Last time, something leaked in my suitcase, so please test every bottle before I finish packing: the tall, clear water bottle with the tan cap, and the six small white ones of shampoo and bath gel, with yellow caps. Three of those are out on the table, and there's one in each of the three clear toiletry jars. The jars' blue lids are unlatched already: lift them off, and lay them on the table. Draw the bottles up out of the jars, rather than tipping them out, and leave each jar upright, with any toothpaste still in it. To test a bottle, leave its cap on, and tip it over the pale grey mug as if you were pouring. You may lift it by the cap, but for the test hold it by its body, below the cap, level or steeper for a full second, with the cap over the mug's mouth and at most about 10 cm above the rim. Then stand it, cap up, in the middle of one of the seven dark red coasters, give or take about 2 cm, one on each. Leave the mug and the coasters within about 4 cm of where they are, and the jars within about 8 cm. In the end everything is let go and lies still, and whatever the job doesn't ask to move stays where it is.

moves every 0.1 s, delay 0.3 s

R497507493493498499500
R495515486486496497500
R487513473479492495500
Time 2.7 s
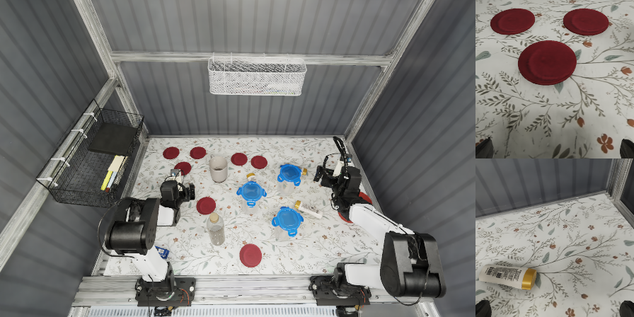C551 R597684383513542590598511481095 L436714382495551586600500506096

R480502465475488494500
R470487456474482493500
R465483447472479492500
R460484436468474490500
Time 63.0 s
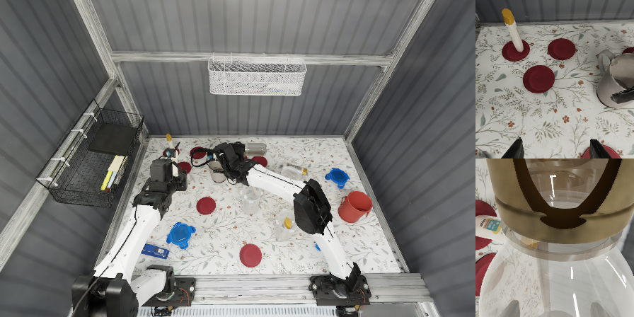C551 R502677407512537592511407535052 L443673370500559580600500501050

R517478529514508572490
R517483529515506571490
R518486528515505570490
R515497524515503561490
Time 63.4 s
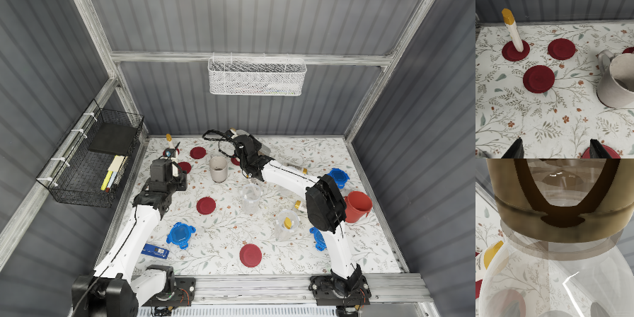C551 R512674415505533594568430521052 L443673370500559580600500501050

R512505520514501553490
R505518513510499537490
R499531509506498524490
R494537507504498513490
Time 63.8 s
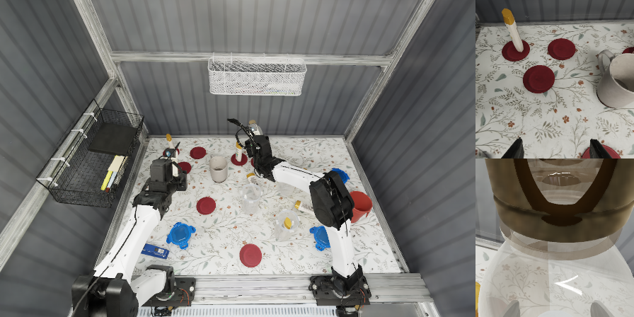C551 R522678422500526597597477507052 L443673370500559580600500501050

R493544506501498506490
R496540504500500503490
R500531504501501502490
R501519504502502502507
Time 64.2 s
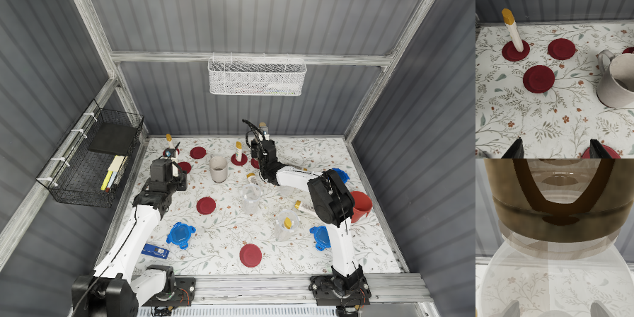C551 R526683424498521598600498503052 L443673370500559580600500501051

R501512504503503503500
R499511504503502503514
R498511504503501503505
R498512504502501502516
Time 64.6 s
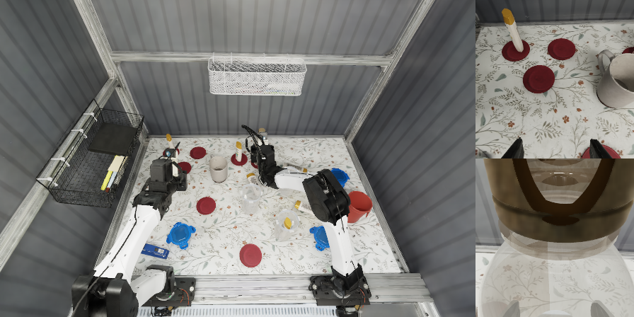C551 R526690424499524597600496502052 L443673370500559580600500501051

R497516503500500501511
R498516498499500501509
R499516492
R499514476495500498500
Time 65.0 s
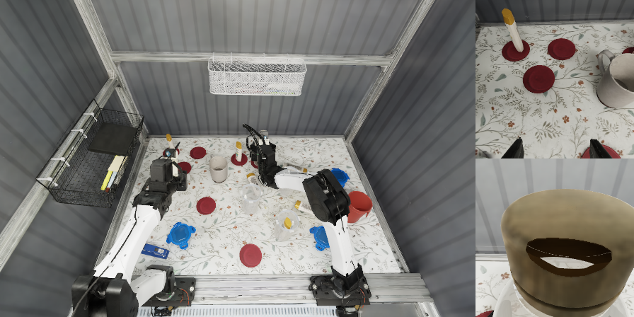C551 R527688424501520598600498499068 L443673370500559580600500501051

R499509462493499496500
R494498450488495493505
R491483446485492492505
R491482449478489490500
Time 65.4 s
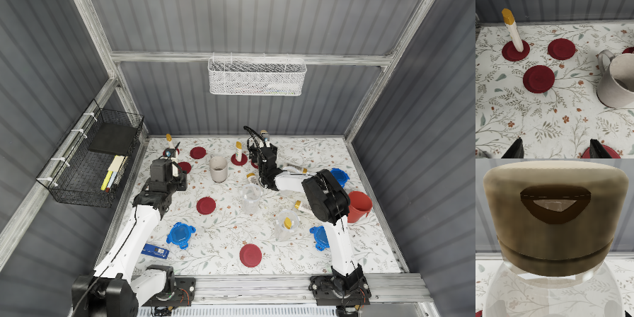C551 R528691422502521598600498498073 L443673370500559580600500501051

R494494451471486487500
R496513453463485484500
R496523454459484484500
R496527454456485485495
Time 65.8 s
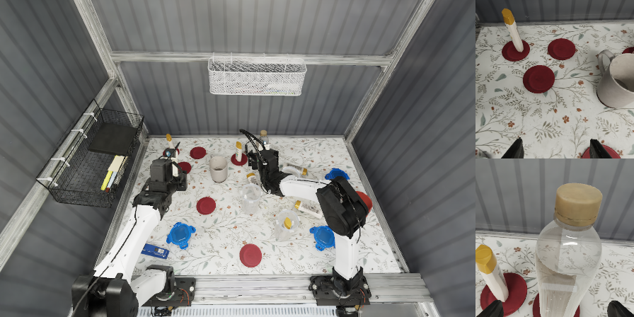C551 R526683407497531595600493506077 L443673370500559580600500501051

R498528450454485487495
R499530451452488488494
R500538451450490488500
R500555456449492488500
